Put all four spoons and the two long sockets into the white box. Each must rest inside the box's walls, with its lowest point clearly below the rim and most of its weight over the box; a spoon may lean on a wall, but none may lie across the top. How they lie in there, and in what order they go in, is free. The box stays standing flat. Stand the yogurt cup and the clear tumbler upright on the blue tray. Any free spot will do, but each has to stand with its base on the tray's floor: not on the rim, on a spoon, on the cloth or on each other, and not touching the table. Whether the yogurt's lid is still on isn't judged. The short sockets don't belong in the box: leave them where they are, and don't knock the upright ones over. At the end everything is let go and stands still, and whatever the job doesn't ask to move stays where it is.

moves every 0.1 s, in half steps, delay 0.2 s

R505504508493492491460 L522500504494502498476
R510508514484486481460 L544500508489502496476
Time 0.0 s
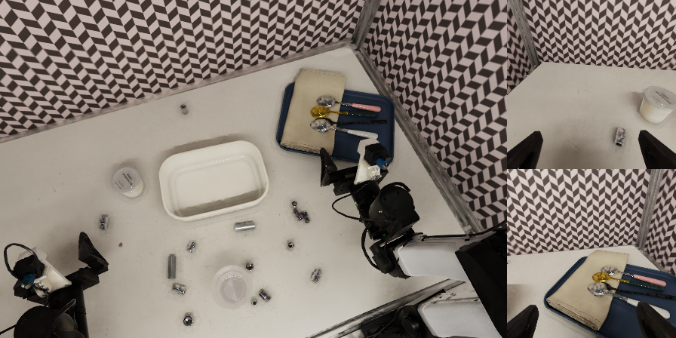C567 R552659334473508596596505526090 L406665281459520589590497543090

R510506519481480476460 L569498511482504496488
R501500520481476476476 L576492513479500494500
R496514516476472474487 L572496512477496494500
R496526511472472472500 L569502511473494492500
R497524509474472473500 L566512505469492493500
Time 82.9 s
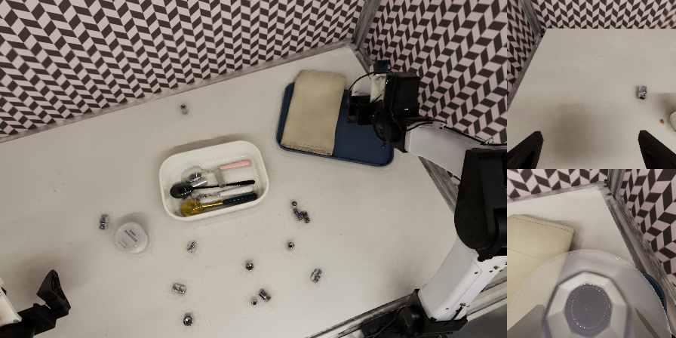C567 R576679376494566575600501507077 L396665263470549582594500535089

R510514495
R510512495
R509508499
R506502500
hold
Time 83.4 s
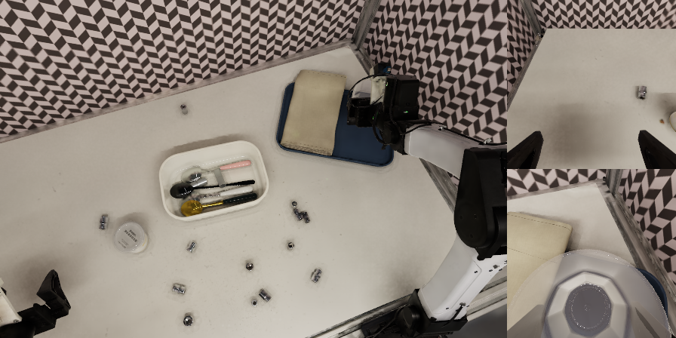C567 R577680376494566575600501506077 L396665263470549582594500535089

hold
hold
hold
R498500499500500500514
R498500499500500500514
R498500499500500500512
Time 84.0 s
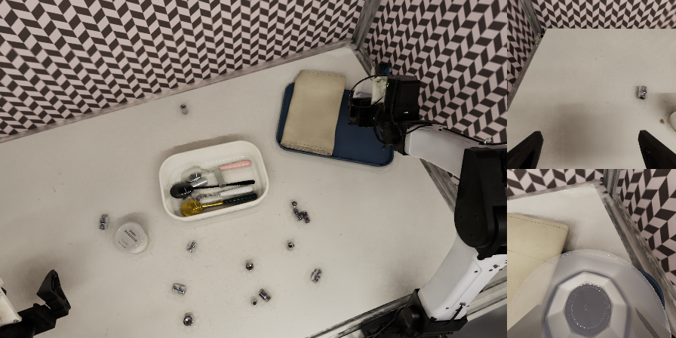C567 R577680376495565576600501506077 L396665263470549582594500535089

R499502497
R500504496
R500504496
R500502496
R500500496
R500462472
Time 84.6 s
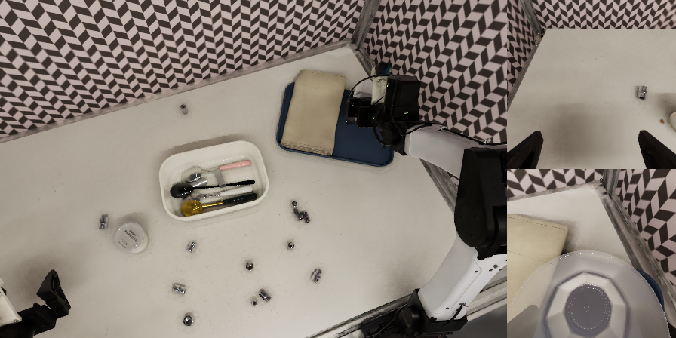C567 R578680376495565576600501506089 L396665263470549582594500535089

R501426447
R500388425
R497354422
R473386428506496500500
R454442429500494500500
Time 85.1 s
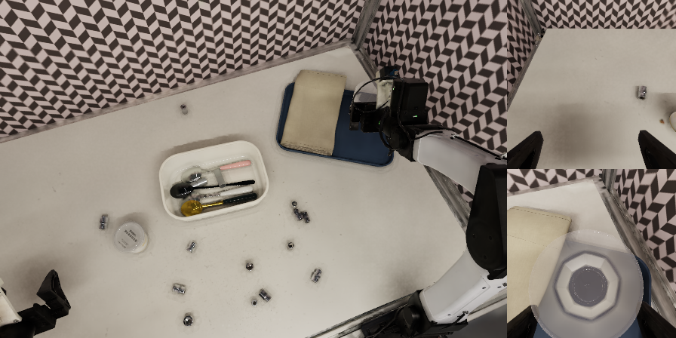C567 R578668367495565576600501506089 L396665263470549582594500535089

R436494431494492500500
R427514432492492499500
R431500438497494501500
R433478445506494502500
R433468452509496503500
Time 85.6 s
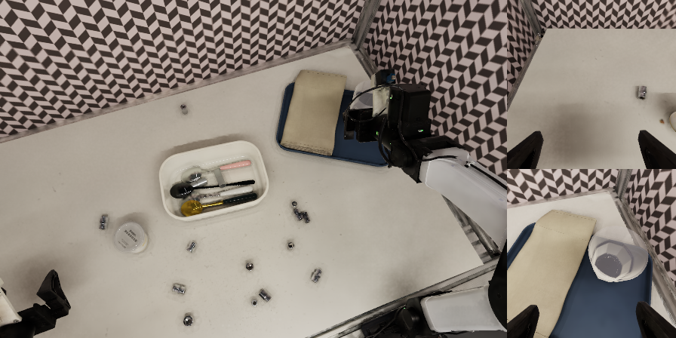C567 R566664354491566574599501512089 L396665263470549582594500535089

R433470452510496502500
R432474453508496501500
R434476454507496503500
R436476455509498503500
R438476454509498503500
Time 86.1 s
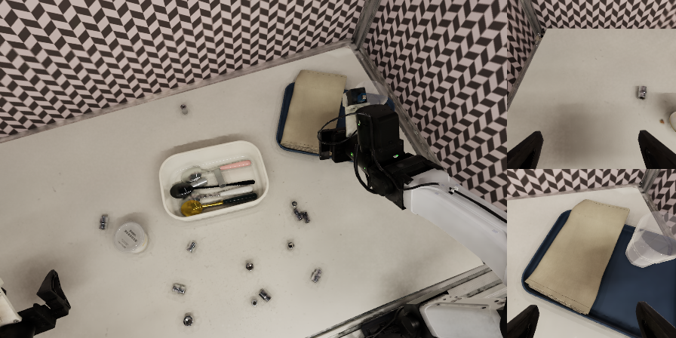C567 R550663344485565575598501519089 L395665263470549582594500535089

R436476453509498503500
R436474455511498504500
R438474455511498504500
R438474455511498504500
R437472457511500506500
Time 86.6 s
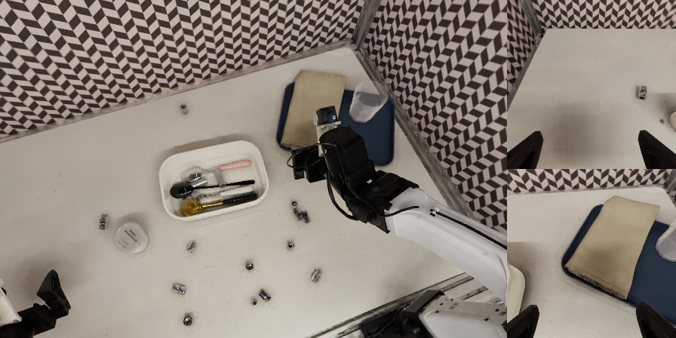C567 R534664333480563575597500526089 L395665263470549582594500535089

R437474457511500506500
R436474459509500505500
R436476461509500505500
R432478464509500505500
R430480463507498503500
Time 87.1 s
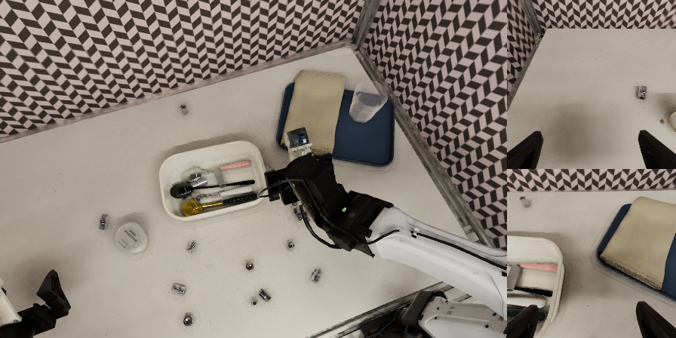C567 R520662322474561575595501532089 L395665263470549582594500535089

R428478465507498503500
R428478465507498505500
R428478463507500505500
R431482462507500503500
R432482460507498503500
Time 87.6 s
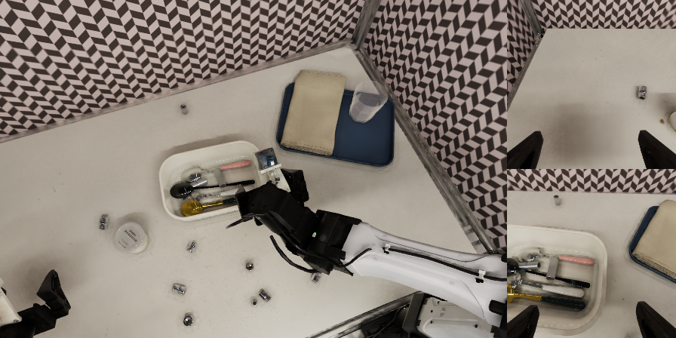C567 R504662313468558575592501538089 L395665263470549582594500535089

R431482462507498503500
R431482462506498502500
R429482461506500502500
R428484458506500500500
R431488457506500500500
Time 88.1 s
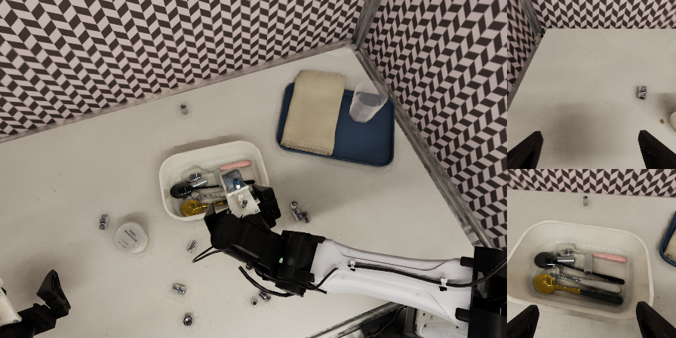C567 R489662303463556574590502543089 L395665263470549582594500535089

R432490458506500500500
R434492459504500500500
R432492460506500500500
R432494458506498500500
R433498456507498498500
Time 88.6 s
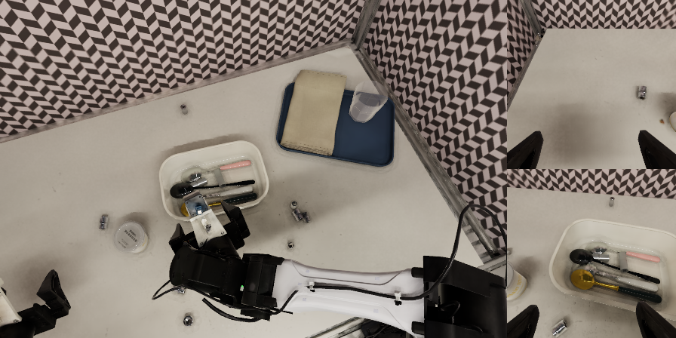C567 R472662292459554573588502548089 L395665263470549582594500535089

R433502456507498498500
R431504457507496498500
R434512459507494498500
R436518459507494498500
R441520463507494498500
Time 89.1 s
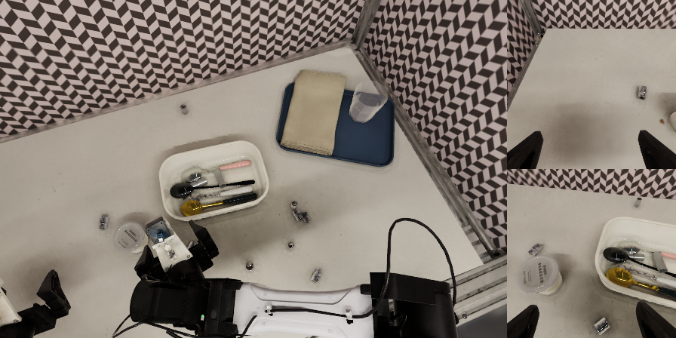C567 R458665283455552572585502552089 L395665263470549582594500535090

R455512473506496500500
R466512481507494503500
R474512490507494503500
R475514493509494503500
R478520490508494501500
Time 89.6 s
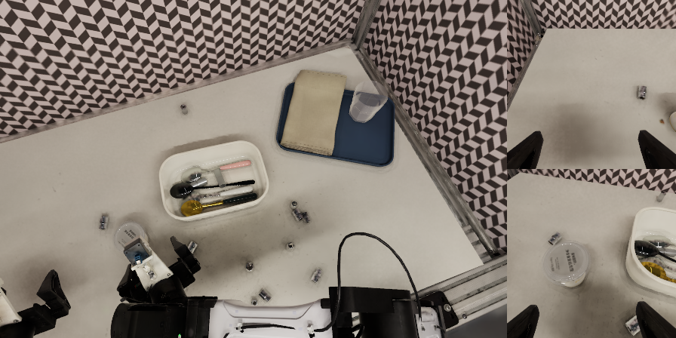C567 R450671278451551571583501556089 L395665263470549582594500535090

R483522489506494500500
R487520489507494498500
R490520492505494498500
R490522492505494498500
R491524490505494498500
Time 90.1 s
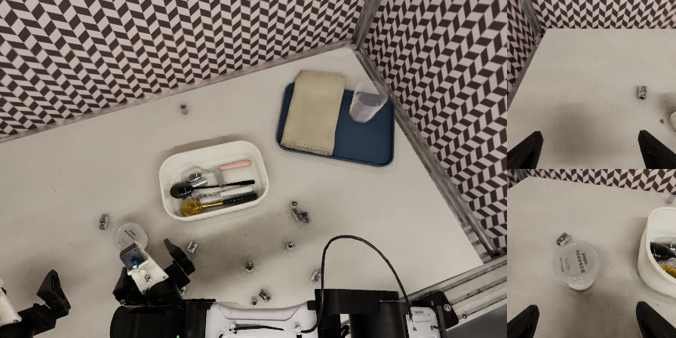C567 R447674277448549570581502558089 L395665263470549582594500535090

R492524488504494495500
R493518489504494495500
R495512492503496497500
R496508492
R496508492
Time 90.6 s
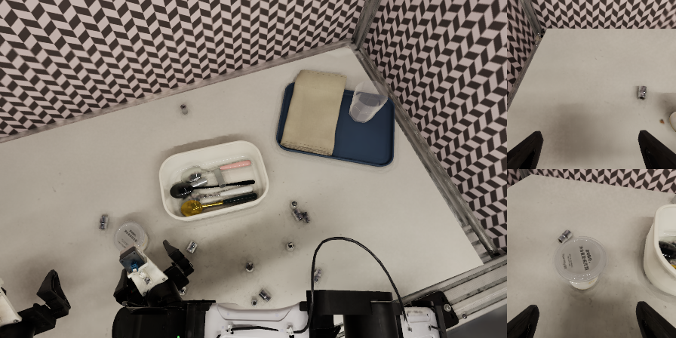C567 R446676276447548570580501560089 L395665263470549582594500535090

R498510493502496494500
R498512493502496494500
R498510493
R500508496
R499502497
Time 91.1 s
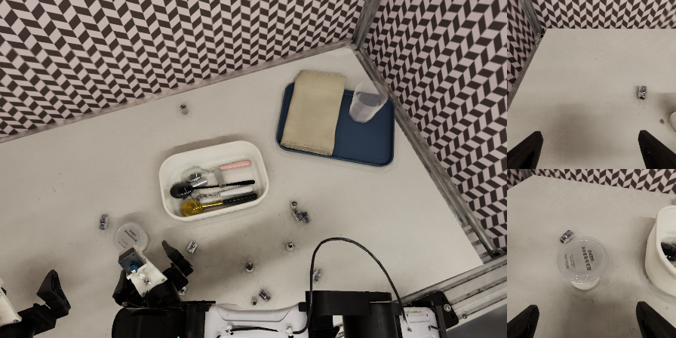C567 R446677276447548570580500561089 L395665263470549582594500535090

hold
hold
hold
R480512518
R467524532
R463522535
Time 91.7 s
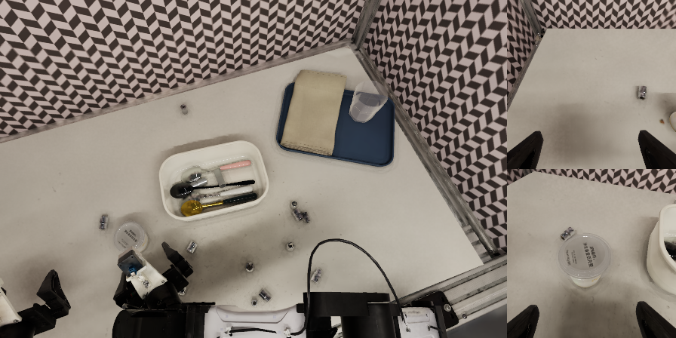C567 R446678275447548570579499561089 L395665263470549582594500535090

R464516540
R468502541
R463494537501500509500
R467494531499500508500
R473496526500500506500
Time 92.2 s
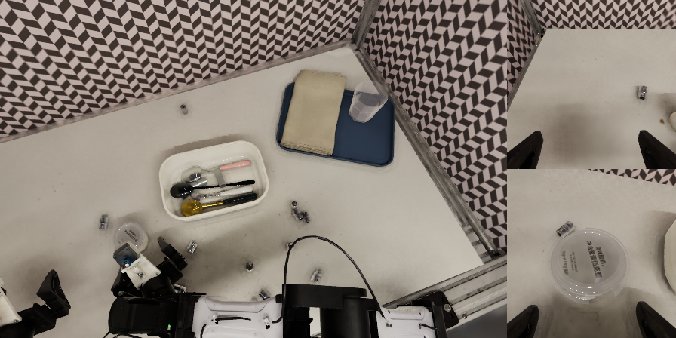C567 R440685281447549569579497562089 L395665263470549582594500535090

R476494523
R479492522
R479492522
R481492523
R481494523
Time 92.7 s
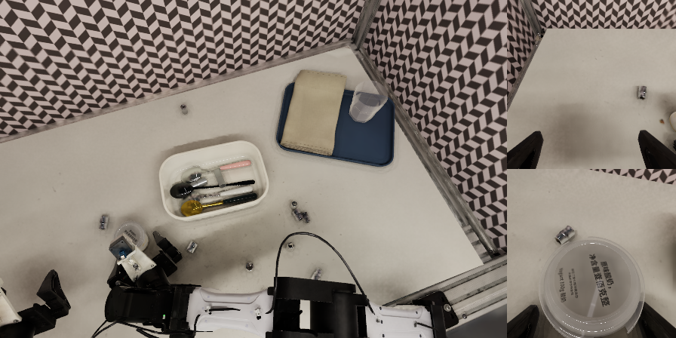C567 R437687284447549569578497562089 L395665263470549582594500535090

R485490518
R486488514
R489484511
R489484511500500506500
R489484511500500506500
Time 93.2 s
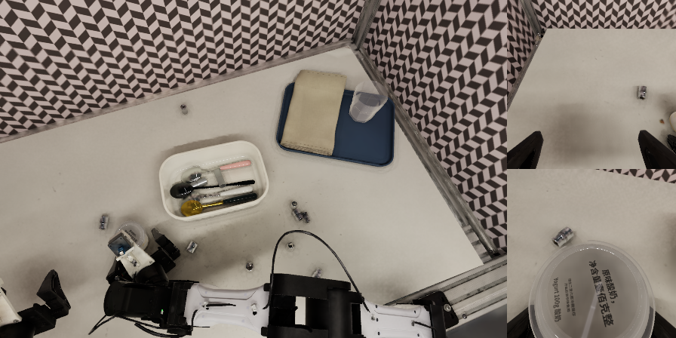C567 R436688285447550569578497562089 L395665263470549582594500535090

R489484511500502506500
R491486512
R493490508
hold
R502504501
R503504499
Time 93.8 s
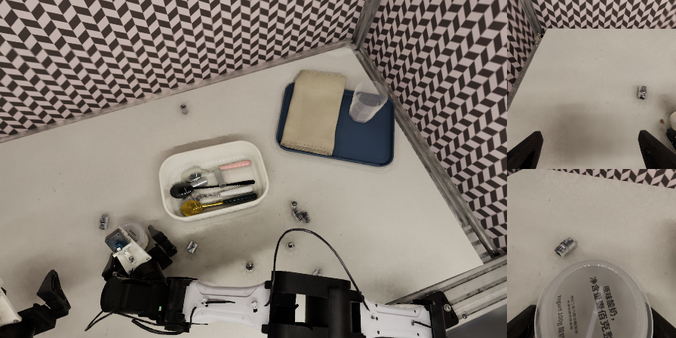C567 R435686287446548569579500562089 L395665263470549582594500535090

hold
hold
R501502498500500500460
R501502498500500500460
R501502498500500500460
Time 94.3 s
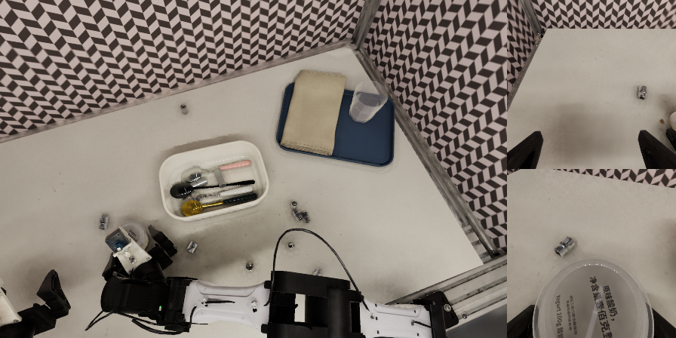C567 R435686287446548569579499562070 L395665263470549582594500535090

R502502501501500498460
R502500501500500500460
R502502501500500500460
R502488501
R503476499500502500490
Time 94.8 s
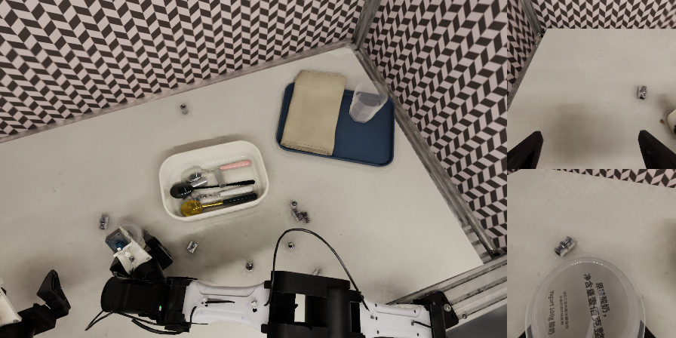C567 R435686287446548569579499562055 L395665263470549582594500535090

R502432501500506500490
R502388501500510500490
R505346504502514501490
R505354508502512505490
R511330506504514508490
R539326517505516510490
R537354514505514508490
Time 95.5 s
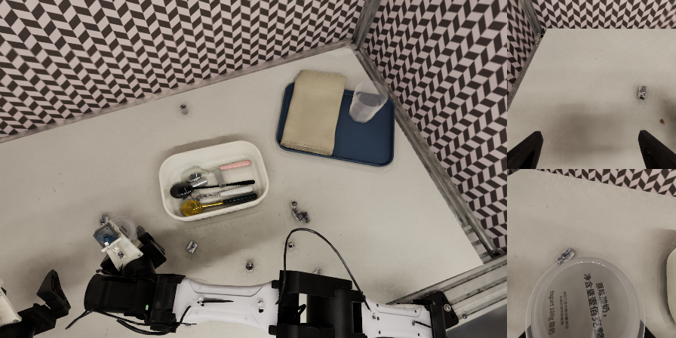C567 R434676287451552570581496559055 L395665263470549582594500535090

R558350522505516510490
R575378534505516508490
R591404542504516506490
R600422546504516506490
R598432551505516508490
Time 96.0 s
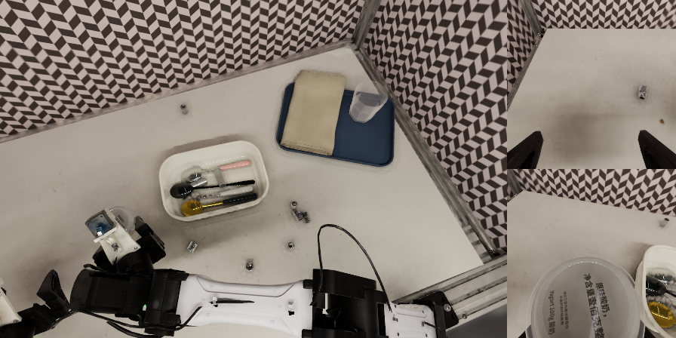C567 R442660289455551573584497555055 L395665263470549582594500535090

R594434550506516513490
R586430545507514515490
R582426543506512517490
R580426543508512520490
R582430543508510518490
